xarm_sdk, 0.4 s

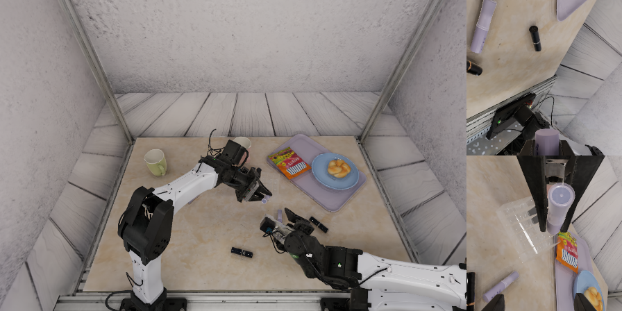R 218 -90 189, 89 24 -38, 45 -53 72, 52. L 300 -46 189, -14 -83 -54, 42 -55 73, 16. Camera -135 61 887, 66 0 -75, 0 -100 0
right.set_servo_cartesian([218.0, -90.4, 189.3, 117.6, -35.6, 88.2])
right.set_gripper_position(469)
left.set_servo_cartesian([300.3, -46.3, 188.8, 126.7, 25.2, 7.9])
left.set_gripper_position(141)

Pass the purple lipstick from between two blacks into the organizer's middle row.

right.set_servo_cartesian([219.4, -92.2, 196.4, 116.5, -36.8, 88.3])
right.set_gripper_position(475)
left.set_gripper_position(0)
